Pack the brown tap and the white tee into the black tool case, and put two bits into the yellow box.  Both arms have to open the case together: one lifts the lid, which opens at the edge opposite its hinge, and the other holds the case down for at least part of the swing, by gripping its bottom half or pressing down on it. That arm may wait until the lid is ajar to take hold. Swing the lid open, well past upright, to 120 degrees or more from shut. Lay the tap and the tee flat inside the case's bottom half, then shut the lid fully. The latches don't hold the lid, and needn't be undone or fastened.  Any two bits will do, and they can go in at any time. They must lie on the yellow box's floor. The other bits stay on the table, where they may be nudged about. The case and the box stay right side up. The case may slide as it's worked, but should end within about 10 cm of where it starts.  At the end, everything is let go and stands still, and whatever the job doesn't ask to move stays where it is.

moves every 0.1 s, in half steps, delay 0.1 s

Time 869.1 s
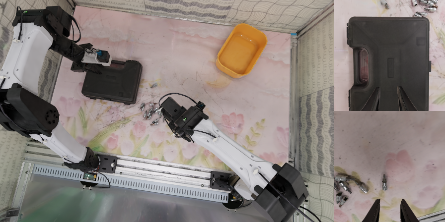C580 R515669260498600500578502437028 L435653317540591491483498402027

L493508457526504496500
L494500460534504497500
L495502466538502496500
L496510464538502496500
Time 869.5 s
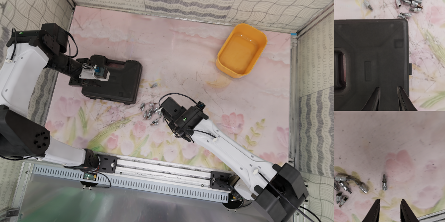C580 R515669260498600500578502437028 L434654301541591494482502402027

L496510490532502497500
L499512494534502497500
L500518488536502496500
L498524464536500494500
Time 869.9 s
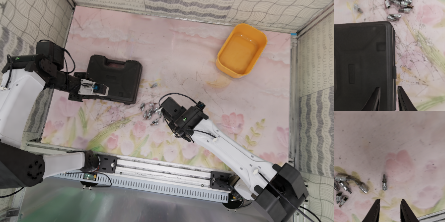C580 R515669260498600500578502437028 L434657291543590502482510402027

L498512484536500496500
L500522498538500496490
L502540500540500496490
L502552488538500496494
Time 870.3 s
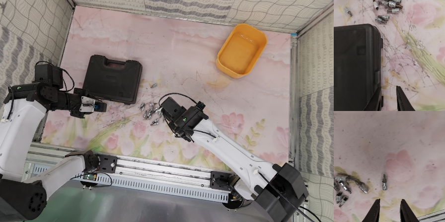C580 R515669260498600500578502437028 L434662280544589512484520403018

L501558508536500498488
L502562536536500500488
L501562561530502499495
L501554573526500500500
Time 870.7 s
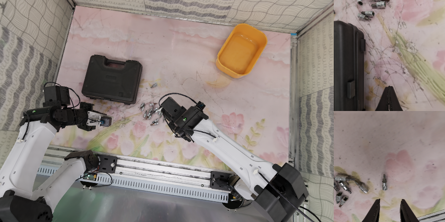C580 R515669260498600500578502437028 L435674274545587518485527405002

L504528601524502500500
L508512616524500500500
L511498626522500501500
L511488634523498503500
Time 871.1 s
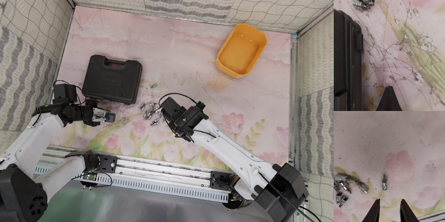C580 R515669260498600500578502437028 L436679282546587518484528405002

L511486634520498501500
L512490628518498501500
L511494622516496501500
L512492630521498503505
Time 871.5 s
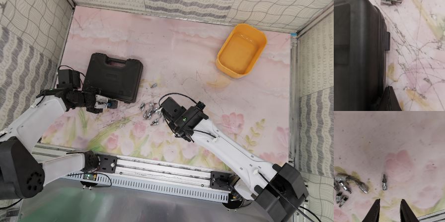C580 R515669260498600500578502437028 L438679294546587517485527405001

L513490636523498505505
L510490632525500504505
L508490618525498504505
L504490607525498504500
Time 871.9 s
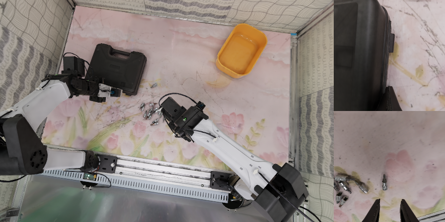C580 R515669260498600500578502437028 L440679305546587517484527405002

L505492598525498502500
L505492594525498502500
L504494592525498502500
L506492588525498502500
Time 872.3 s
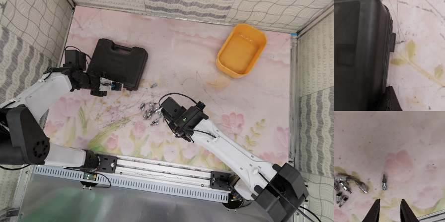C580 R515669260498600500578502437028 L441679310546587517485526405002

L505492584525500504500
L505492582525500504500
L505494582525500504500
L505494584525500502500
